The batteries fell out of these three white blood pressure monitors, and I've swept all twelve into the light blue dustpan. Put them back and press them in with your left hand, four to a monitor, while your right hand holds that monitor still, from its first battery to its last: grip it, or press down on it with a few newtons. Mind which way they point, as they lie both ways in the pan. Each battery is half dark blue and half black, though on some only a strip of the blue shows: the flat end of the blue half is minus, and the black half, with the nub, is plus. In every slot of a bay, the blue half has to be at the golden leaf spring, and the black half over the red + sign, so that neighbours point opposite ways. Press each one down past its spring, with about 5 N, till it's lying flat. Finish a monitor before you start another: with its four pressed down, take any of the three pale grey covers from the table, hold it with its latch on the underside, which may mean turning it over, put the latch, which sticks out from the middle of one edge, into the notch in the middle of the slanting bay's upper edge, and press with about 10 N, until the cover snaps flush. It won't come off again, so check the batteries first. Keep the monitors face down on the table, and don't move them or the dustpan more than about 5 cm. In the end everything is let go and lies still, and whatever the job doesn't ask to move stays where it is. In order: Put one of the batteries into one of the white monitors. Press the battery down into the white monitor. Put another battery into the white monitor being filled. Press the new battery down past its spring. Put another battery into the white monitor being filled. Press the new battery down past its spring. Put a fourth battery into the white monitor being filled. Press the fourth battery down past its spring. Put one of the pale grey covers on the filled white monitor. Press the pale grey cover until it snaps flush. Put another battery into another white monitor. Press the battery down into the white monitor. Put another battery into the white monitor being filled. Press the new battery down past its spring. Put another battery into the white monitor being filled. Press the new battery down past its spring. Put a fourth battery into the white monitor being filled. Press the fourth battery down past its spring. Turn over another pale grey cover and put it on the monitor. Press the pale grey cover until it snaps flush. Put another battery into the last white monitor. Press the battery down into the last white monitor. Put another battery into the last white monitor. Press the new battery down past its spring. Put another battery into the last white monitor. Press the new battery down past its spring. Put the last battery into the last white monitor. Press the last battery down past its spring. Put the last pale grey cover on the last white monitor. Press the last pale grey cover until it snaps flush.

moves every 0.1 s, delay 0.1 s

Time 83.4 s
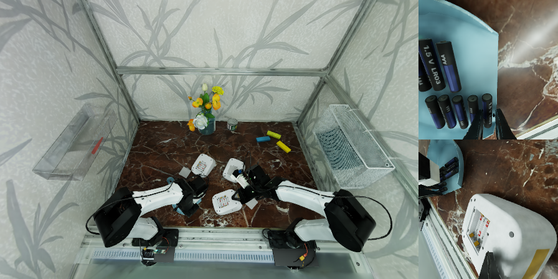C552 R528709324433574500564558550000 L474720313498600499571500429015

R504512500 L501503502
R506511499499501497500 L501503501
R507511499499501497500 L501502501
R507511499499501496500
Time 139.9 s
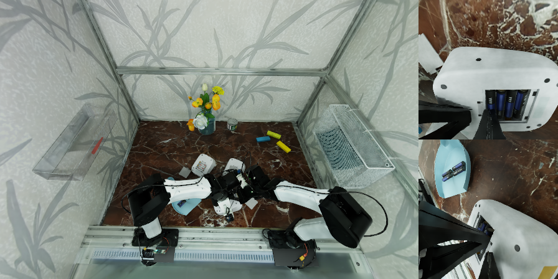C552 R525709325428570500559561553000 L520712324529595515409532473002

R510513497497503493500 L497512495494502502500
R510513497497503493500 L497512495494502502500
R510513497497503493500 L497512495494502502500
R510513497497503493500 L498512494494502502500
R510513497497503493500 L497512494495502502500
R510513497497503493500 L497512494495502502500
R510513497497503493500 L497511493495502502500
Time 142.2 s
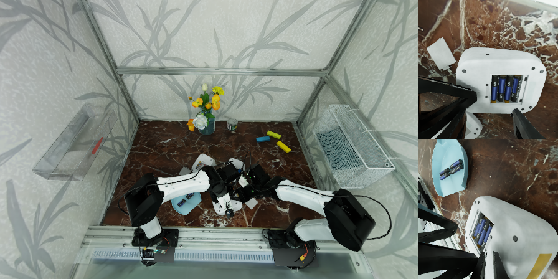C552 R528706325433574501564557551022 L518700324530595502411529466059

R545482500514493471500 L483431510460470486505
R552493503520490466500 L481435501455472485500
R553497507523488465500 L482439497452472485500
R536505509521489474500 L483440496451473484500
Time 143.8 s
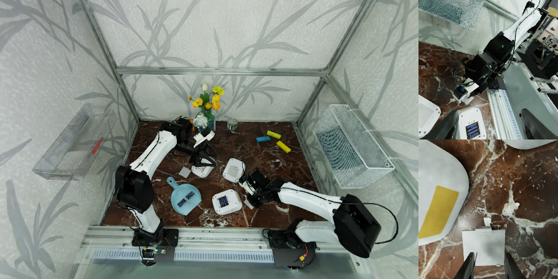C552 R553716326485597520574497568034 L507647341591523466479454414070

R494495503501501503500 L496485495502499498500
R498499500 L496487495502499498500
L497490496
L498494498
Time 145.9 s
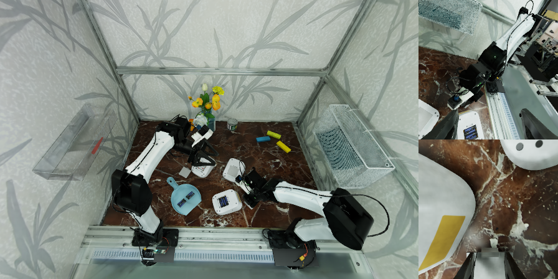C552 R549720329481596521573500568034 L506644340592521467479456413070

R501505500
R502505499
R502506498
R502505498
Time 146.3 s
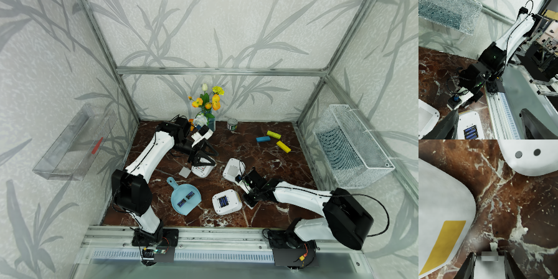C552 R548720329480595522573500568034 L506644340592521467479456413070

R501503499
hold
hold
hold
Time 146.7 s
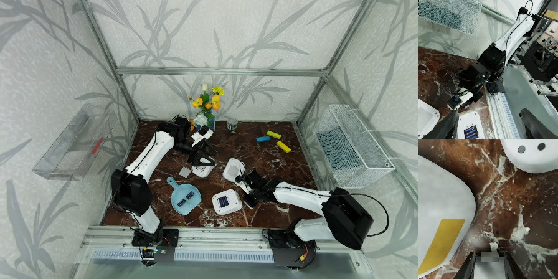C552 R548721329480595522572500569034 L506643340592521467479456413070

hold
R501501499499500500478
R501500500500500500478
R501500500500500500488
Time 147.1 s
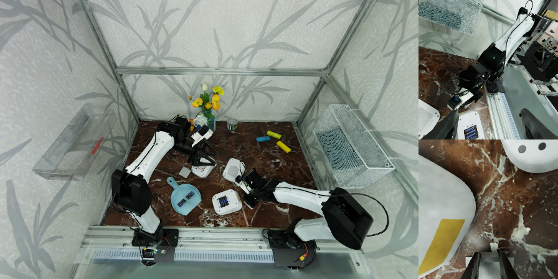C552 R548721329479595521572500569021 L506643340592521467479456413070

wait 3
R500487500500500499506
R500474499
R500452501
R498435503
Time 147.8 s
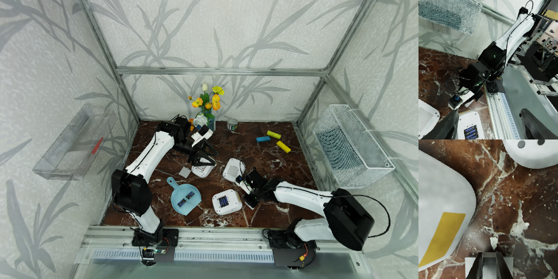C552 R549718329480596520572500569017 L506643340592521467479456413070

R497427501503501505500
R498428496503502508500
R494433493507505521500
R486434495511508533500
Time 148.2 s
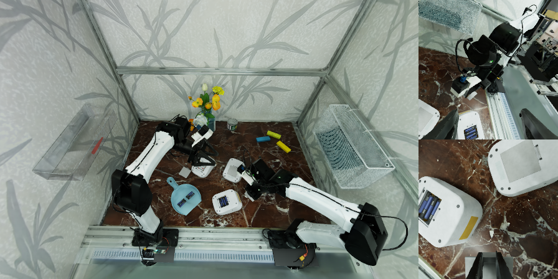C552 R546698331474593527572501569017 L506643340592521467479456413070

R479435498515508543500
R471436502516507549500
R465435506517504553500
R462429509519501556500
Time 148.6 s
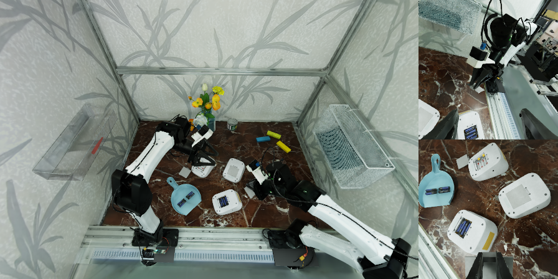C552 R542679330443569544573520565017 L506643340592521467479456413070

R461421510521496558500
R461413510524492560500
R463407508526488560500 L507500494
R466404504528486558500 L513500487
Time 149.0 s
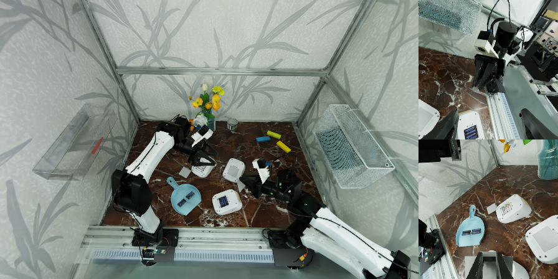C552 R532667332418527551557542570017 L506644340592521467479456413070

R471408502526487551500 L524503482
R474412499525488545500 L532501480
R485424494522491535500 L526497490503499499500
R495438488518494526500 L516494501503498499500
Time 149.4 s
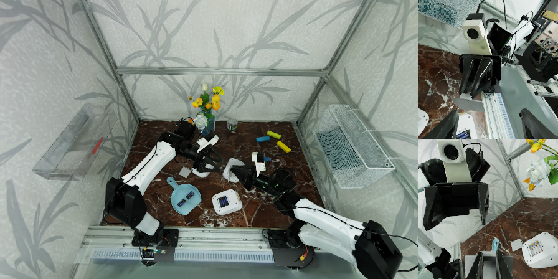C552 R522656338411491545535549580017 L512646334591521465478453414070

R504446485515496519500 L507494506503497499500
R504461488510497513500 L503496503503498499500
R503474491506498509500 L502497500503499499500
R502480493504498507500 L502498499
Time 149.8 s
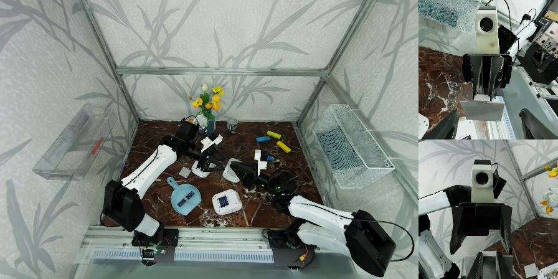C552 R521645336412473539525544586017 L515646335592521467480454414070

R501484495503499505500 L501498497
R501490497501500503500 L500498497
R500494499 L500498497
R500497502 L500499498
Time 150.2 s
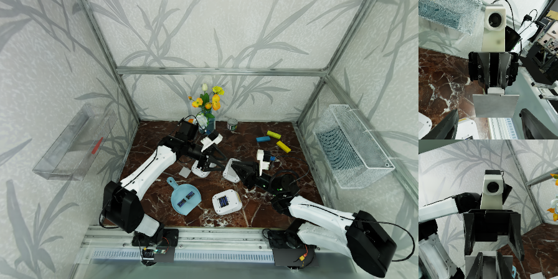C552 R522641334413468537521542588017 L515645335592521468480456413070

R500499504
R500501504
R500502503
R499503503
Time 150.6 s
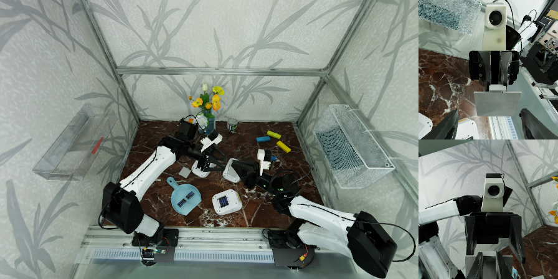C552 R522640334413466537521542588017 L515645335592521469480456412070

R499503502
R499503502
R499503501
R499503501
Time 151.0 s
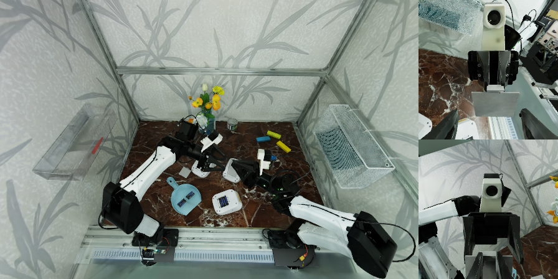C552 R522640334413467538522543588017 L515645335592521468480456412070

hold
hold
hold
hold
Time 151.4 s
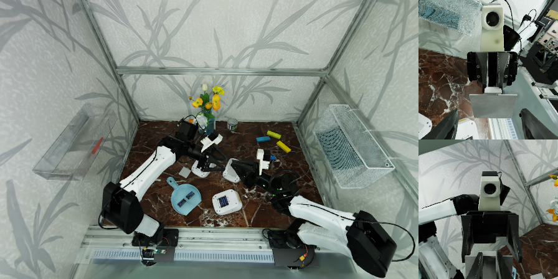C552 R521641334413468538522543587017 L515645335592521468480456412070

hold
L503501496499502499500
L507502493498503498500
L510502492498502498500
L512499494
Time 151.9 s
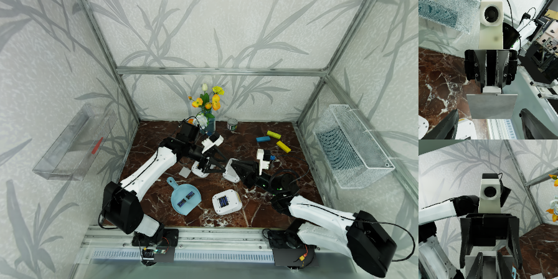C552 R521641334413468538522543587017 L516647333592521466479454414070

L508493498
L504490501502499497500
L501491503503499498500
L500493502
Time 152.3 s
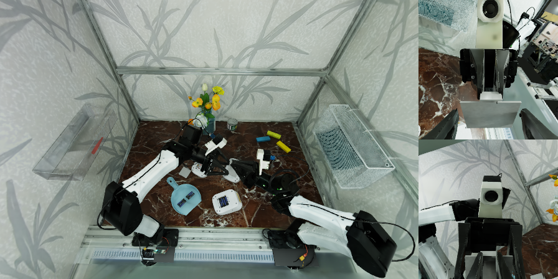C552 R521641334413468538522543587017 L519647332591520465477452415070

L500494502
L500494502
L500494502
L500494502
L500494501
L500494501
L500496500
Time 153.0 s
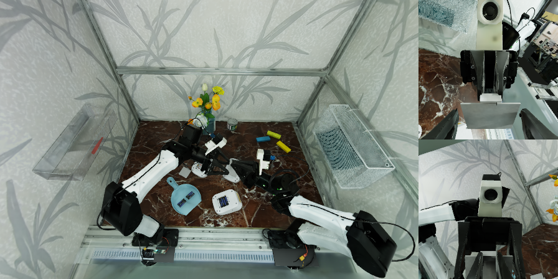C552 R521641334413468538522543587017 L519647332592520465478453414070

L500498501
hold
hold
hold
L501501500499500500477
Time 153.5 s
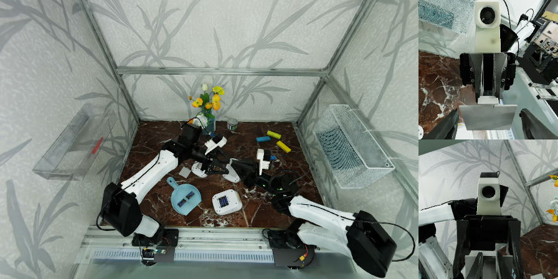C552 R522641334413468538522543588017 L519646332592520465477455414070

L500501500499500500477
L500501500499500500488
L500501500499500500494
L500501499499500500494
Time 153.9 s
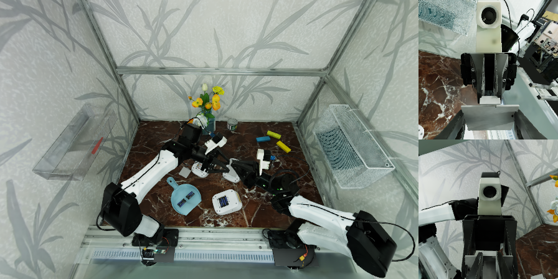C552 R521641334413467538522543588017 L519646332592520466478455414053

L500501499499500500494
R500501500500500499518 L500501499499500500504
R500501500500500499518
R500501499500499499512
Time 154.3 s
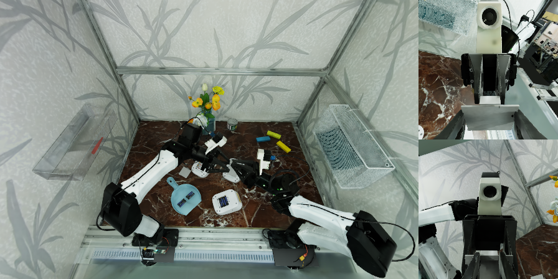C552 R522641334413467538522543588028 L519645333592520466478455414053

L499502499
L499502499
hold
R509507499500500497466 L500501498
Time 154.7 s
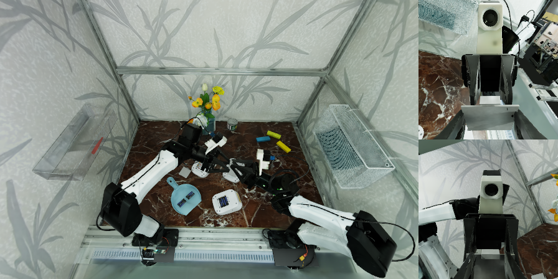C552 R521641334413468537521543588034 L519645333592519466478454414053

R518513498500500495466
R510527511499500484485 L489502503500500502500
R500542527498500473485 L476503508499499504500
R488556547496501462485 L472518507498495515500
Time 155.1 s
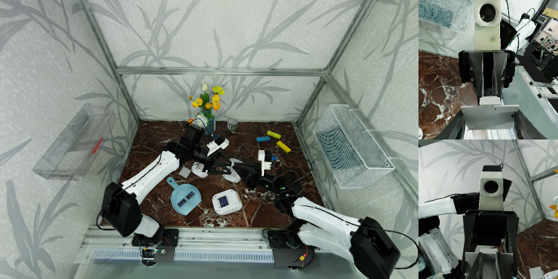C552 R523642332410472533520540589016 L520646331591521465477456413053

R482570561494502455490 L474532500498492524500
R473577555492494454500 L488557487500491537500
R470577547492487455500 L495574482503490545500
R473577542490482459500 L496584483509490550500
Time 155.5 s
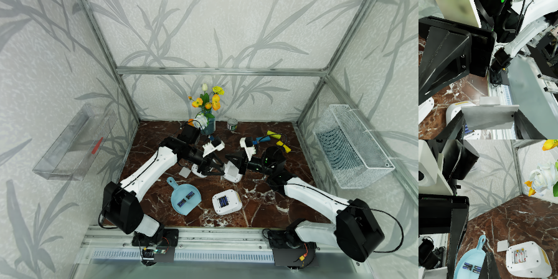C552 R516658353407512534537531588000 L514656332587541472494453412053

R500500500500500500500 L500500500500500500500
R500500500500500500500 L500500500500500500500
R503487493503501504500 L499490505499500495500
R492481515505500502500 L504498495
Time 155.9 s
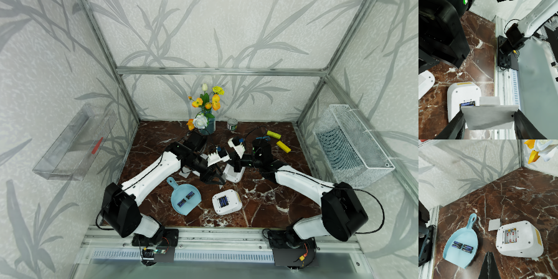C552 R513668358409530529537530588000 L514665328579556474504454411053

R496499507 L503498497
R499506502 L501498500
R499505502 L501498500
R499505502 L501498500
R499504502 L501498500
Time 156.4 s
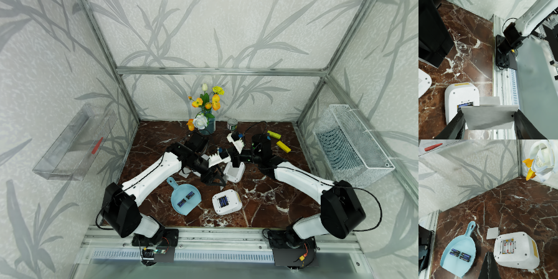C552 R512664360409528529537528589000 L515665327578556473502454411053

R500502501 L501498500
hold
L500498501
hold
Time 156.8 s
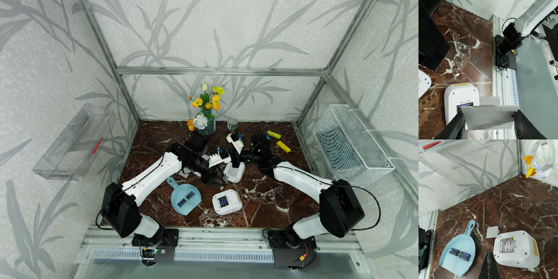C552 R512665361409529529537529588000 L515664327578556473502454411053

hold
hold
hold
R496509507497501497500 L499510500502499506500
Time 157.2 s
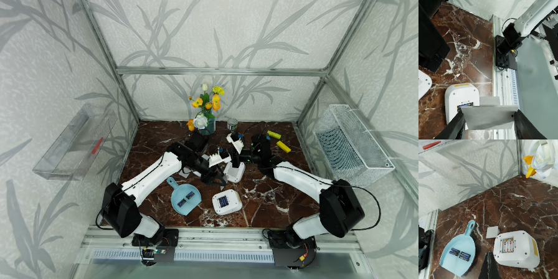C552 R512665361409529529537528588000 L515664327578556473502454411053

R493518513494502494500 L499520500504497512500
R487535525489505488500 L497539499508495524500
R483548531484506483500 L494556500511492535500
R480558535481507479500 L493573498515491542500
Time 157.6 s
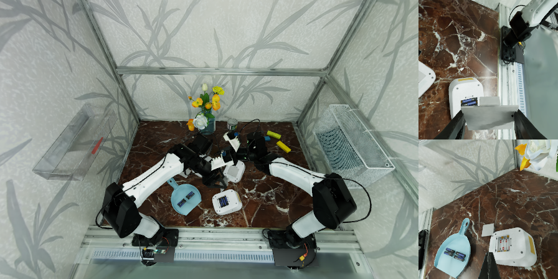C552 R509671367412536530541531585000 L516669325571567477507462408053

R481565536479508477500 L492586498518491546500
R483564529481507479500 L492588499518491543500
R484561521483506482500 L492582503519492537500
R485551511488504487500 L495562509515492525500
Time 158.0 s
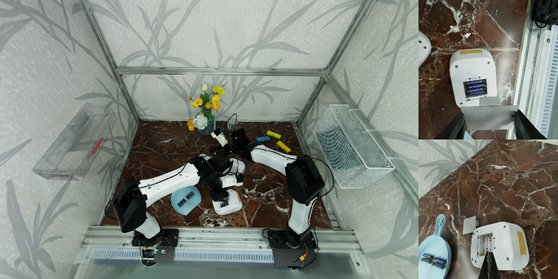C552 R501689380423557527553536576000 L517691319537592490517482403053

R484541506492503492500 L498546510512492515500
R490525501495502496500 L499531510508492507500
R494512500497502498500 L499523507505493504500
R498502501 L499518504502495503500
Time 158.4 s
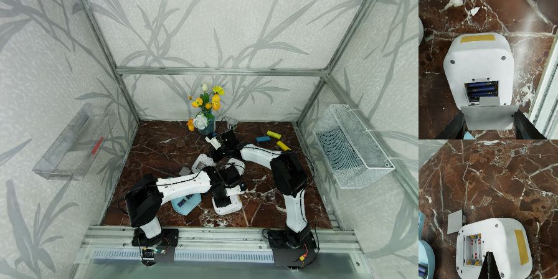C552 R497701382429566523558537573000 L517702320523597500521495402053

R498499502 L498515502501496503500
R498499501 L497514501500497503500
R498500500 L496513500500497503500
R498501499 L495513500499497503500
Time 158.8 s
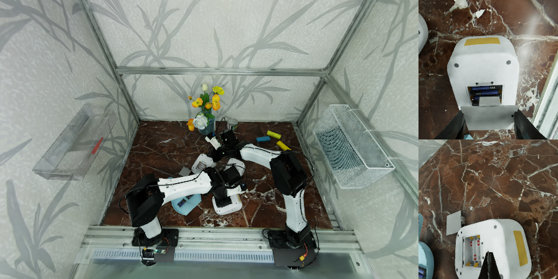C552 R497701382429566524559536572000 L518703321523597504523498403053

R499503498 L495514499499497504500
R499503498 L495512499499497503500
R500503499 L497507500
L499502500
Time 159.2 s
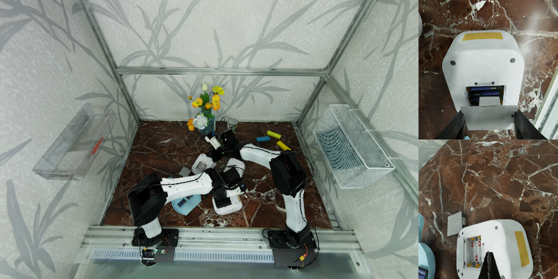C552 R497702382429566524559537571000 L517707321521598503525498403053

hold
hold
hold
hold
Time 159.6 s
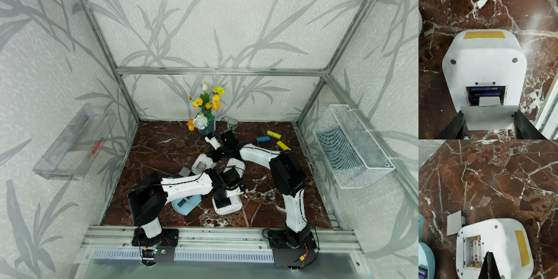C552 R497702382429567524559538571000 L517707321521598504526498403053

L500504503498500501500
L501509506495499501500
L502510506496500501500
L503506506
L506499505499500497500
L507497504499501496500
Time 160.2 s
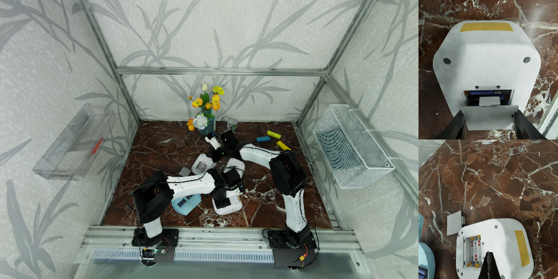C552 R497702382429567524559538571000 L516711321517599501527497404053

L506499504499501497500
L505501503
L505502503
L505503503
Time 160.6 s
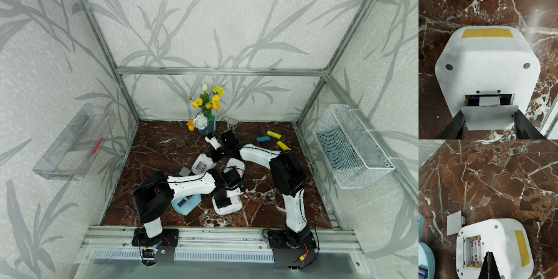C552 R497702382429567524559538571000 L517711322518598502527497404053

L504502503
L502501502
hold
hold
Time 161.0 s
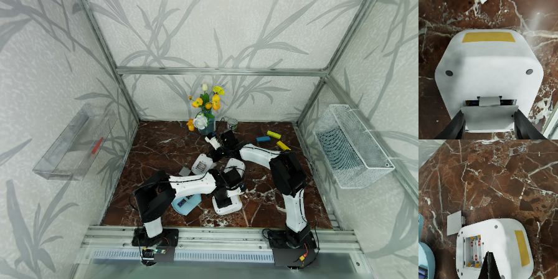C552 R497702382429567524559538571000 L518712322519598502527497404053

hold
hold
hold
hold
hold
